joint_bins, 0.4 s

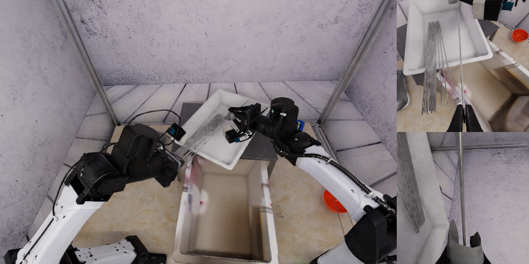R joints 30 91 85 -4 -22 -92, 405 -5 380, 62 77 -16, 12 11 99, 21. L joints -40 60 92 -72 0 0, 192 146 377, 59 -49 -65, -64 -77 0, 2. Camera -150 43 883, 67 9 -74, 9 -100 -4

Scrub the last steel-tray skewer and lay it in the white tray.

106 145 147 124 107 123 48 127 128 128 128 127 127 0
